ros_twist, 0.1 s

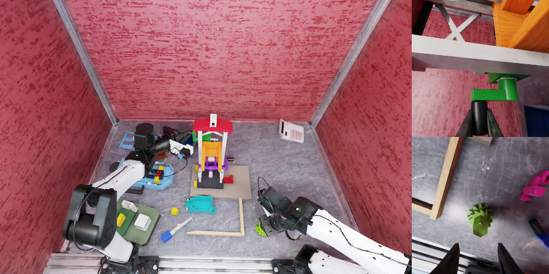R 133 -196 96, 19 7 -98, 36 -93 0, 45. L 430 120 265, 61 -77 -15, -23 1 -97, 18. Camera -122 37 898, 65 1 -76, 2 -100 1

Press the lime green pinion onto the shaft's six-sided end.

right_twist: {linear: {x: 0.000, y: 0.000, z: 0.000}, angular: {x: 0.00, y: 0.00, z: 0.00}}
right_gripper: {position: 0.045}
left_twist: {linear: {x: 0.000, y: 0.000, z: 0.000}, angular: {x: 0.00, y: 0.00, z: 0.00}}
left_gripper: {position: 0.000}
